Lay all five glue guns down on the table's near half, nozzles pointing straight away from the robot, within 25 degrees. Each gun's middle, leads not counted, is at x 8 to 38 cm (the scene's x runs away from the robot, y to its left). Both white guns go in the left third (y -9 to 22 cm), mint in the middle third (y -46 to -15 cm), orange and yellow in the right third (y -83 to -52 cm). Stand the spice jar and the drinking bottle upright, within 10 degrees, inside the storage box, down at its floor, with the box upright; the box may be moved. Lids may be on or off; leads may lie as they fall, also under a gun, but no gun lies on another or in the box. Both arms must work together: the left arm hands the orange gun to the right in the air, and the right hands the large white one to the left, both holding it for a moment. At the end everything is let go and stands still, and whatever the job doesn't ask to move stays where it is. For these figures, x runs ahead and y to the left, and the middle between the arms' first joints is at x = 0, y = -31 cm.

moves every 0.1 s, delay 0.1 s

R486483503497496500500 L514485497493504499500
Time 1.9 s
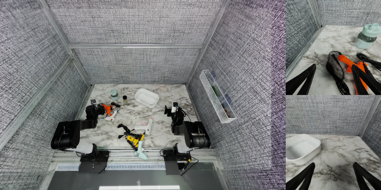C551 R561690378495518598600499505089 L392700380479546586598507520090

R472467505494492500500 L528471495486509498500
R448458511491486499500 L538463493474513498491
R432467513487482499500 L542466492464515497491
R423501512478481496500 L538495482452515498485
R422520510475481494500 L534521470445514499490
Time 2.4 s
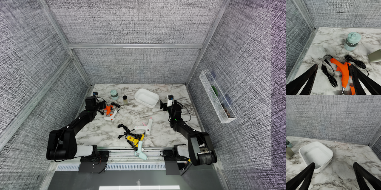C551 R540671383476520595597499525089 L404680386491562578600507505076

R422524510477483493493 L531536462441514501485
R422520511480484493493 L530534459442514501490
R422512512483485492494 L537529460445516502486
R422507513485486492500 L543528459447518503491
R422506513486488492500 L546534459457518504495
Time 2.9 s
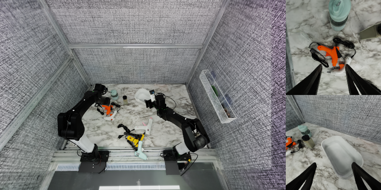C551 R505676389456543578587500549081 L419691382500596527598505482054

R422509512486489491500 L544538459466517504500
R422514511486490491495 L525525465478511503500
R424517511486491490495 L510508479488505501500
R434524508487493490500 L501497490495501500500
R443529506489494491500 L497494495
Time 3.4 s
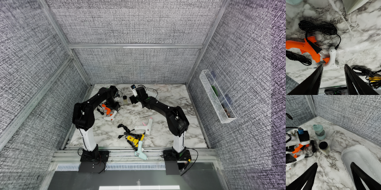C551 R470677396448556564577499564076 L432702373500600500594500466054

R468526500491497493500 L497494496
R488518498494499495500 L496495496
R500508497496501497500 L497495497
L498497498
R499498501 L499498499
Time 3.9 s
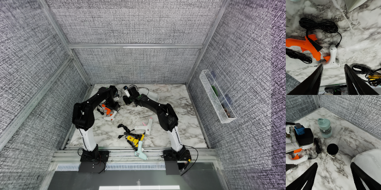C551 R463685395450564557575499567076 L431701372500600498594500467054

R498496502
R498497502
hold
R499503500
R499504499
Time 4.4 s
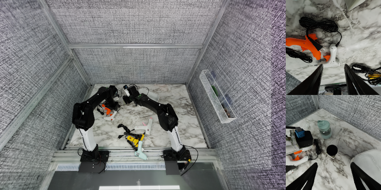C551 R463683396450564558576499566076 L431700372500600498594500467054

R499504499
hold
hold
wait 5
L501516497500503500500
L501532495500506500500
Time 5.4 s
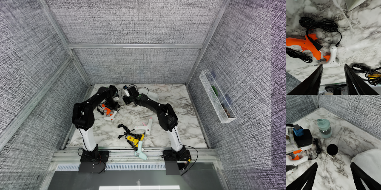C551 R462684396450564558575499566076 L431701372500600498594500466054

L501546493500506500500
L502550496500505500500
L504542503502503499500
L505537506502502499500
L504526504
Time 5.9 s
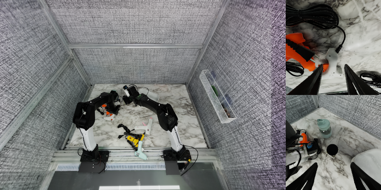C551 R462684396450564558575499566076 L430717371500600498593500462054

L503516502
L503510499
L502509497
L502509495
L502509494
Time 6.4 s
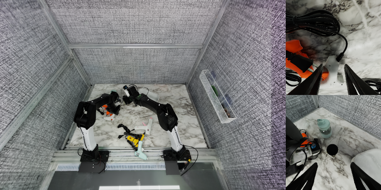C551 R462684396450564558575499566076 L431718372500600499592500462054

L501509494
L501507495
L501503497
L500502498
L500502499
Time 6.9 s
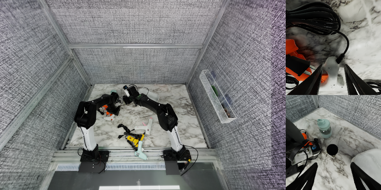C551 R462684396450564558575499566076 L431720371500600498592499462053

L500502498500500500460
L500502498500500500460
L501502498499500500466
L499502498499500501474
L499502498499500501474
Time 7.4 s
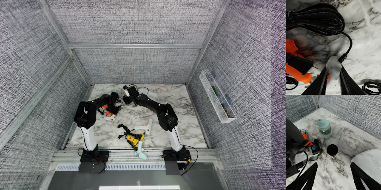C551 R462684396450564558575499566076 L431720371501600498592499462027

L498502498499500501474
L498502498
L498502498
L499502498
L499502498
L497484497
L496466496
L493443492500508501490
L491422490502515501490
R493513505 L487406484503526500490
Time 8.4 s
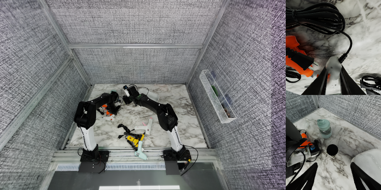C551 R462684396450564558575499566076 L431712369500600495590498456027

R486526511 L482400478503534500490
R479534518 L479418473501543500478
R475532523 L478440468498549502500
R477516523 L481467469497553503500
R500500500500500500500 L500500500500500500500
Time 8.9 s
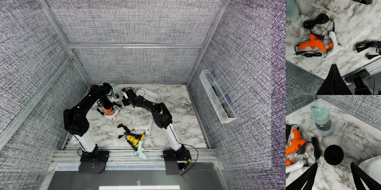C551 R456700401452568555575499566076 L426685364501600498559498419000

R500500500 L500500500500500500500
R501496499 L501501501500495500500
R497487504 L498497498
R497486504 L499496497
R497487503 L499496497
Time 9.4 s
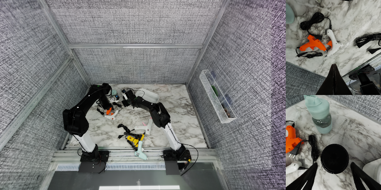C551 R457703400452569554575499566076 L426686364501600498559498419000

R497487503 L500496497
R493482508503500503500 L500496497
R490478513505500504500 L500496497
R489478516505500504500 L499496498
R490487515503500503500 L500496499
R495500509 L500496500
R500507504 L500496501
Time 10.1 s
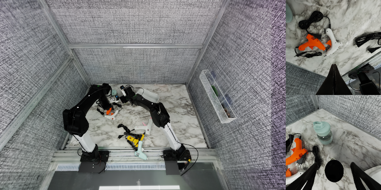C551 R452692406447560560575499566076 L426686364500600497559497419000

R504510500498501498500 L500497501
R504510500498501498500 L500497501
R504509500498501498500 L500497501
R504509500498500498500 L500497501
R504509500498500498500 L500497501
R503508500 L500498501
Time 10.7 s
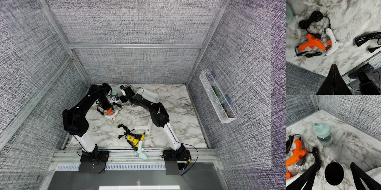C551 R452694406448561559575499566076 L426685363500600497559498419000

R502506500 L500499501
R501503500 L501500501
L501500501
hold
hold
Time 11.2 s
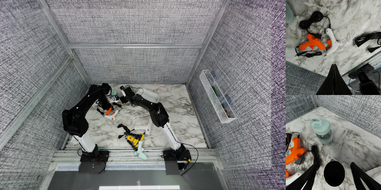C551 R452695405449563559575499566076 L426685364501600498559498419000

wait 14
R501505499499501499500
R502512497498501498500
R503511497
R503511498
R504511498
R504511498
R503511498
R503511498
R503511498
R503510498
R503508498
R502504499
hold
hold
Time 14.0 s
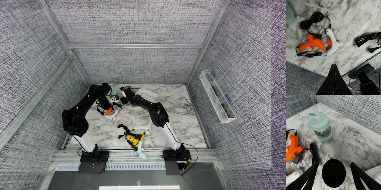C551 R453698405450565558575499566076 L426685364501600498559498419000

hold
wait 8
R499499500500500500460
R499499500500500500460
R500499500500500500460
R502504498498500499460
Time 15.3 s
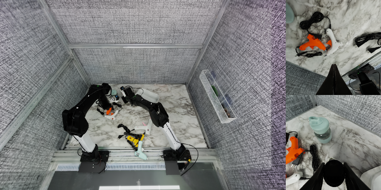C551 R453697406450563559576499565041 L426685364501600498559498419000

R502504498498499499460
R501504497498499499460
R501504497
R500504497
R501504497
R501504497
R501484497
R501465497
R503444498
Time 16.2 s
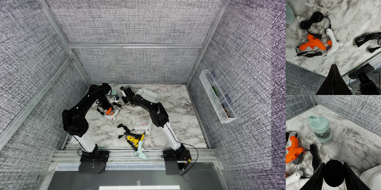C551 R454696404453569555575499566041 L426685364501600498559498419000

R504423503503501502490
R523420508507504506490
R544427511509507507490
R570446512508511506490 L505510506500491500517
R581448517511514507490 L511519512500482500517
